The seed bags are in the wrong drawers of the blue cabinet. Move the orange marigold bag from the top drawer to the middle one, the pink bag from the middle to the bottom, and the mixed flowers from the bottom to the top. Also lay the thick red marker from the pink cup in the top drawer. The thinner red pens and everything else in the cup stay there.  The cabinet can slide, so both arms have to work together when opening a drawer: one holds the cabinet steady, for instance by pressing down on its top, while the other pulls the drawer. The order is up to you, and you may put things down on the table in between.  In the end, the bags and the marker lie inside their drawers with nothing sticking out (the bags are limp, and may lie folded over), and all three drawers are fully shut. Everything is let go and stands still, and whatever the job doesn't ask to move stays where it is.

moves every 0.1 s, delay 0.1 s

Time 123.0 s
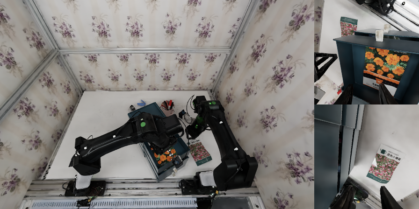C549 R545671340485599500577512563040 L514652319536592515421538453036

R513510505508509497500 L499490501497505495500
R513510507509509497500 L499490500497505496500
R515513507509510497500 L500491500496506496500
R518519503507512496500 L500491501496506495500
R514512507508510497500 L500494501496505497500
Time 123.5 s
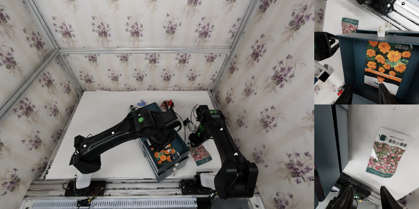C549 R553682333492600495584509554040 L513650322538592512421539453036

R511508511509508497500 L500497499496505498500
R510506513510507497500 L501498498496505498500
R510506512509507497500 L501500498496505498500
R508504513509506498500 L501501499496505498500
R507502515510506498500 L502501498497505498500
